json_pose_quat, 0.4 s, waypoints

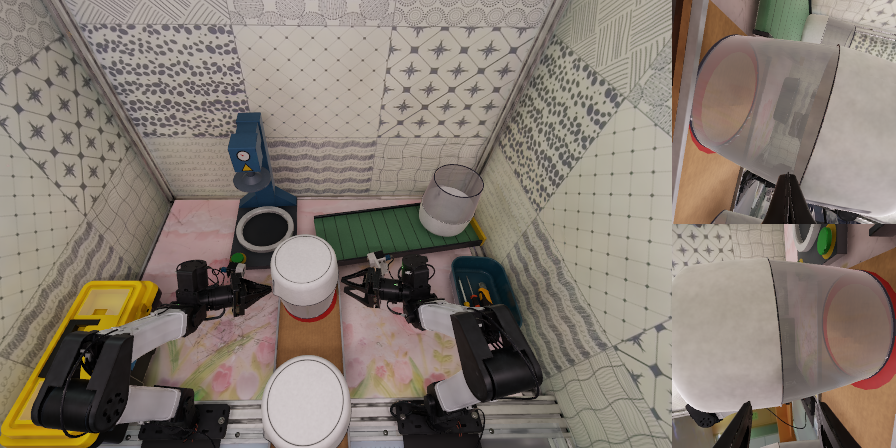R 283 -92 147, 22 96 -17, -6 -16 -98, 48. L 279 128 136, 30 -92 -25, 29 -16 94, 2. Camera -110 -44 889, 63 -2 -77, -2 -100 1
{"right": {"position": [0.283, -0.092, 0.147], "rotation": [0.640, -0.759, 0.095, -0.065], "gripper": 0.048}, "left": {"position": [0.279, 0.128, 0.136], "rotation": [0.611, 0.762, 0.213, 0.025], "gripper": 0.002}}

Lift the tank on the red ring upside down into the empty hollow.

{"right": {"position": [0.299, -0.100, 0.156], "rotation": [0.711, -0.697, 0.061, -0.074], "gripper": 0.073}, "left": {"position": [0.303, 0.136, 0.160], "rotation": [0.692, 0.669, 0.265, 0.055], "gripper": 0.003}}
